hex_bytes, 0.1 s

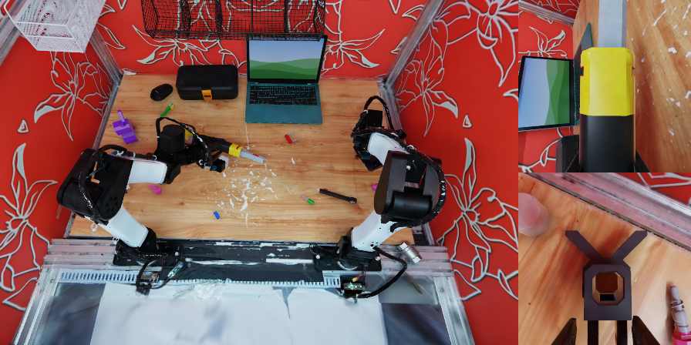R 398 820 472, 46 87 21, 42 0 -91, 44. L -124 783 506, 75 39 53, -14 88 -45, 33. Camera 869, 1 89 46, 100 -1 0

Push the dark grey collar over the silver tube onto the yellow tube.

800800800800800800C4D800800800800800800C8F
